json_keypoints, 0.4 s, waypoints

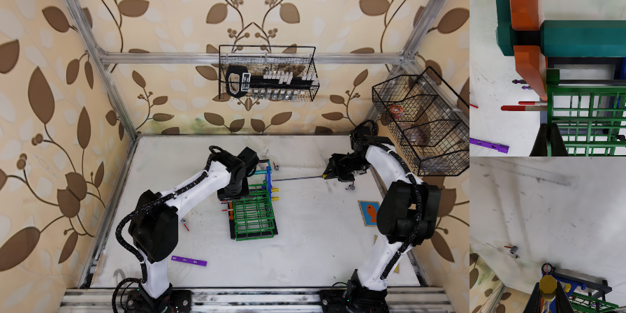R 401 -286 134, 21 36 -91, -96 -9 -26, 13. L 309 73 142, 21 1 -98, 9 -100 1, 4. Camera -130 63 898, 63 0 -77, 0 -100 0
{"right": {"points": [375.9, -329.2, 242.7, 417.1, -284.5, 137.9, 385.2, -287.4, 129.4]}, "left": {"points": [284.2, 71.7, 259.6, 310.2, 61.2, 142.4, 308.0, 84.8, 142.1]}}

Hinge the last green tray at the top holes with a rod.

{"right": {"points": [375.9, -329.3, 242.7, 410.8, -285.1, 136.3, 391.5, -286.9, 131.1]}, "left": {"points": [288.7, 68.3, 254.5, 313.9, 60.3, 137.0, 312.1, 80.2, 137.0]}}
